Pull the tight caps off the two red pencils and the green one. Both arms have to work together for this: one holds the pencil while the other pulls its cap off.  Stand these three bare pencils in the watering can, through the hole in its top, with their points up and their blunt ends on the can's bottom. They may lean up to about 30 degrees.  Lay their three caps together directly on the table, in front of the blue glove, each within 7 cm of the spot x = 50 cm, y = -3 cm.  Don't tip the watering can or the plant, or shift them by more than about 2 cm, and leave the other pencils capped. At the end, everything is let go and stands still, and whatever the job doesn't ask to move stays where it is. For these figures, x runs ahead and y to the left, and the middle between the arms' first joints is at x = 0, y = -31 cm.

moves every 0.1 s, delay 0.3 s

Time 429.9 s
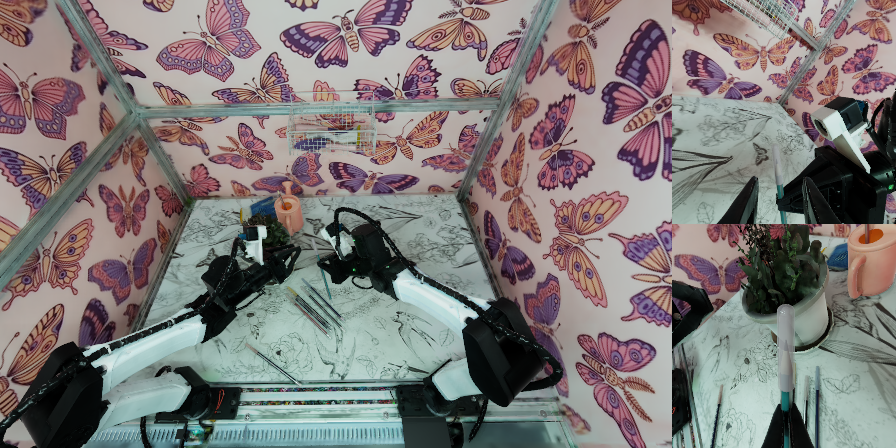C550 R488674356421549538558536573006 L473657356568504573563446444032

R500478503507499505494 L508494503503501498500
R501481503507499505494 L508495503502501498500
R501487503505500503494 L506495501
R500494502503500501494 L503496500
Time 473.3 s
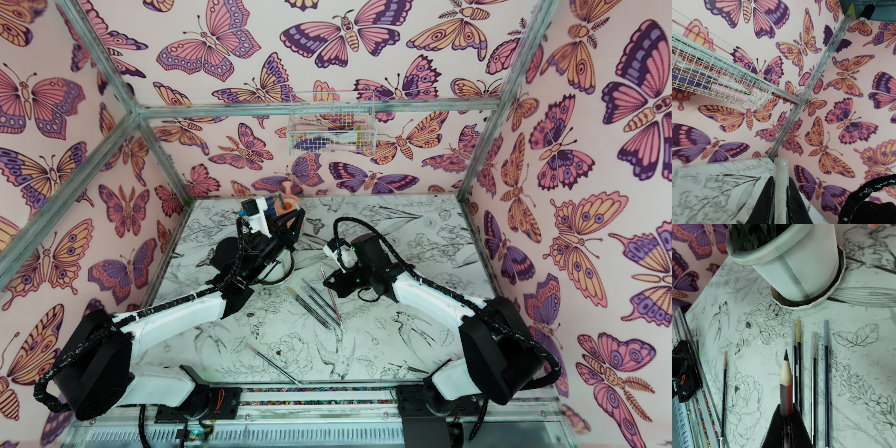C550 R492686347425562523559545567006 L478633368560473576559451436008

L498498501
L498498501
L498498501
L499498500
L499498500
L499498500
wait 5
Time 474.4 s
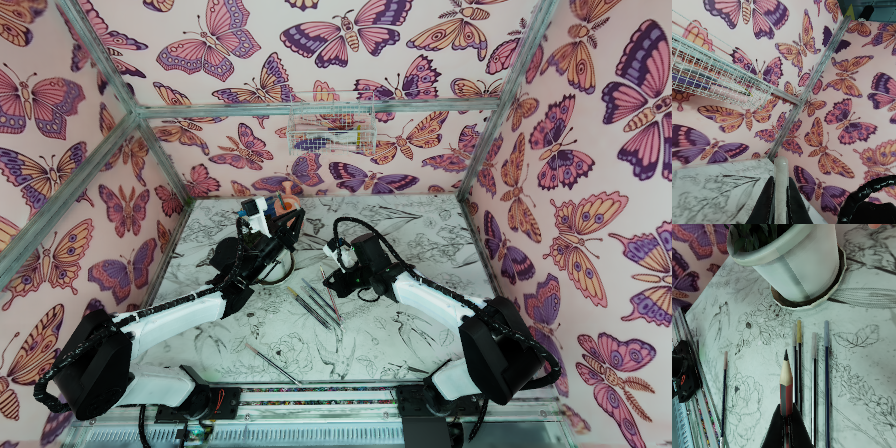C550 R491686347425562523559545568006 L478632367559473576559451436008

L485500500497501503493
L470500499493501506493
L460499498490502509493
R497492513505502502495 L459499497488503509493
R495484526510503503495 L466507500486506510493
R492476538514503505495 L470513504483507511493
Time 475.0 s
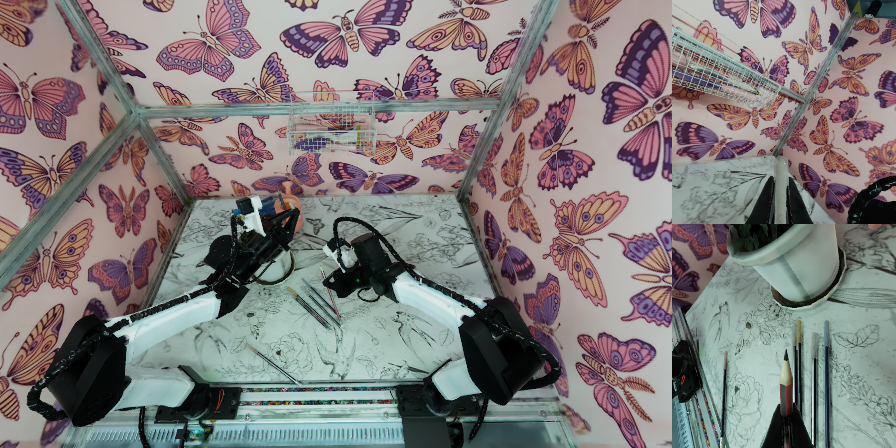C550 R491686347425562523559545568006 L469632369558477578563451440008

R493478536513503504495 L482509502487507508493
R493475540515504505495 L483506501488507508493
R495474543516505505495 L480504503488507509493
R494470549518506506495 L472503509488506510493
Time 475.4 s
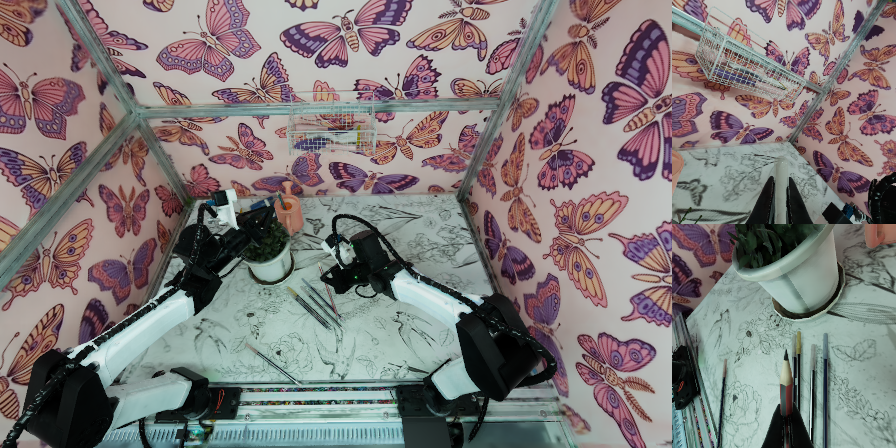C550 R489683353423558528557542571006 L456635372558493581568449447008

R496475541516506505495 L479501507491506508493
R496473542516506505495 L483510507489507509493
R496472544517506505495 L481516508487508510493
R495468551519506506495 L473513512486507511493
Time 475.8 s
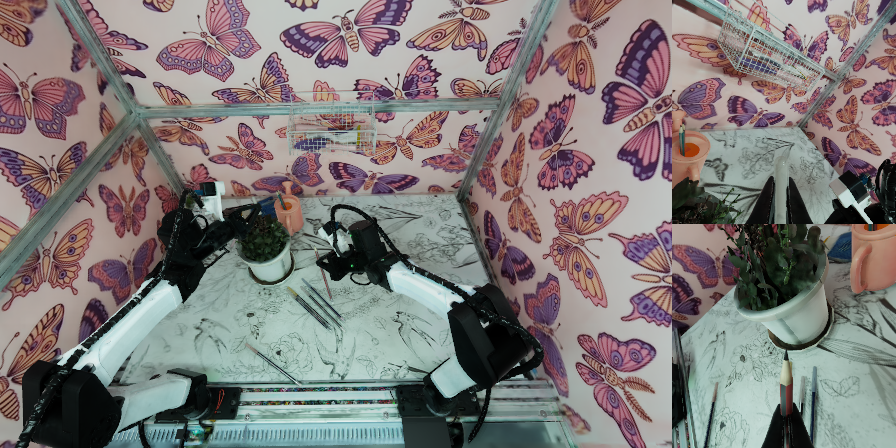C550 R486677362421550536557535574006 L446635376559505581571449451008

R498473542516506505495 L479507507490505508493
R498472542516506505495 L482508504489506508493
R497470543517506506495 L480512505488507509493
R496466550519507506495 L472512511487506510493
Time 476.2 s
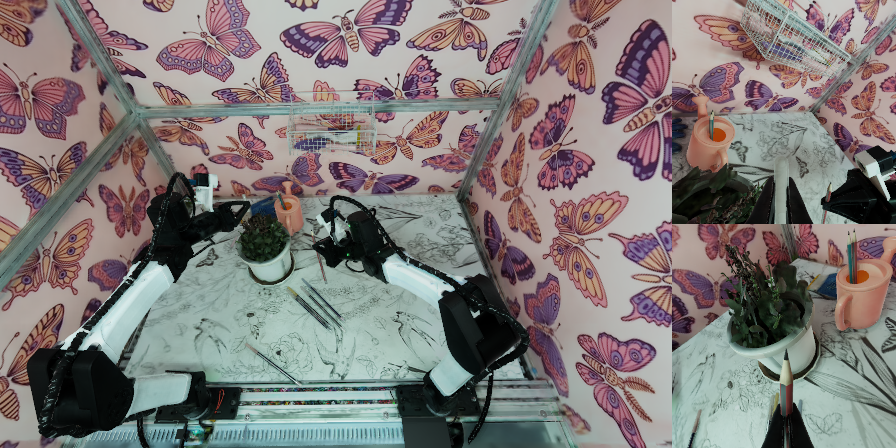C550 R484671372420540544557528577006 L437640382559521578575449457008

R499473541516506505495 L477509506490505508493
R500472541516506505495 L483515502488506508493
R499470543517506506494 L484519501487507508493
R498466550519507507495 L478521507486506509493
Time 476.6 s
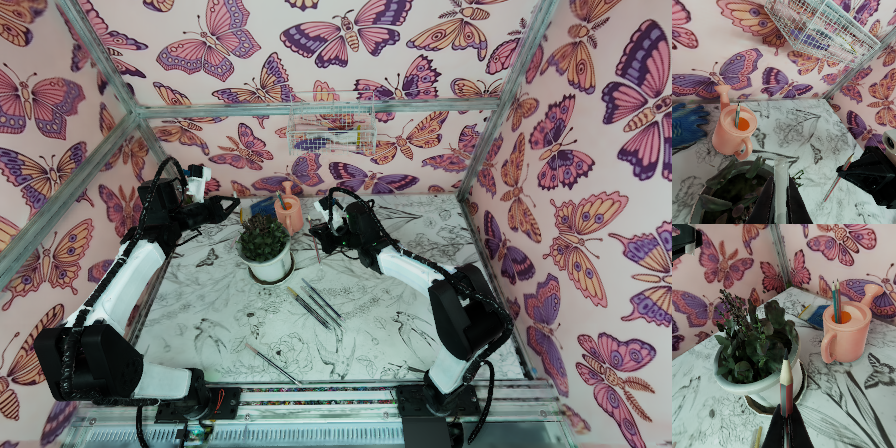C550 R481665382420530551558521579006 L428644388558534574578452461008

R500472540516507506495 L482517503489504506493
R500473539516507505495 L485523500488505507493
R499471541516507506495 L486526500488505508493
R497468548518507506495 L481530506487504509493
